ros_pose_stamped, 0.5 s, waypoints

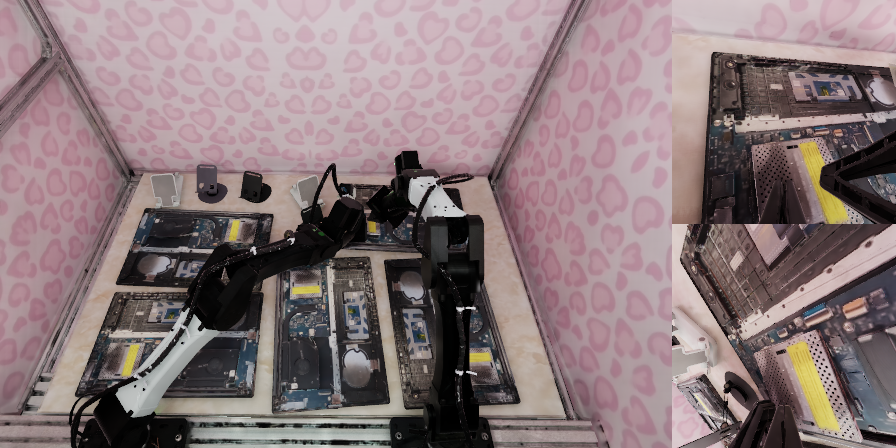R 530 -195 56, 27 47 -84, -53 -65 -54, 0. L 525 -155 45, 75 -36 -56, -25 -93 27, 0. Camera -139 -80 882, 62 -2 -79, -1 -100 2
right_pose: {position: {x: 0.5301, y: -0.1946, z: 0.0564}, orientation: {x: -0.908, y: 0.310, z: -0.053, w: 0.277}}
right_gripper: {position: 0.0000}
left_pose: {position: {x: 0.5247, y: -0.1545, z: 0.0453}, orientation: {x: 0.880, y: -0.051, z: 0.435, w: 0.181}}
left_gripper: {position: 0.0000}

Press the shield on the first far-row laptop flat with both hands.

right_pose: {position: {x: 0.5259, y: -0.1937, z: 0.0547}, orientation: {x: -0.908, y: 0.311, z: -0.043, w: 0.277}}
left_pose: {position: {x: 0.5284, y: -0.1587, z: 0.0540}, orientation: {x: 0.872, y: -0.047, z: 0.448, w: 0.190}}
